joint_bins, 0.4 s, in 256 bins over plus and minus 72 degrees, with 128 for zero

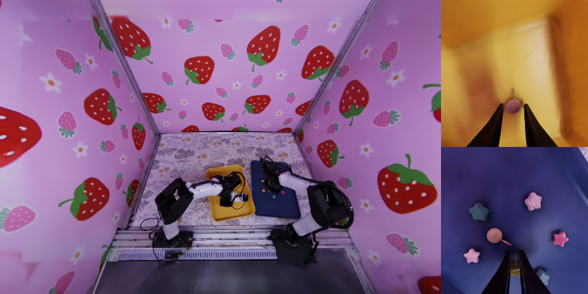R joints 19 91 46 -37 15 63, 271 -266 17, 20 -22 -95, -73 -69 1, 14. L joints -54 104 64 -41 9 43, 180 8 25, -5 -22 -97, -99 14 2, 32. Camera -105 60 889, 63 0 -78, -1 -100 0

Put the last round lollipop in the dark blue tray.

128 126 130 123 128 128 40 128 128 128 128 128 128 89
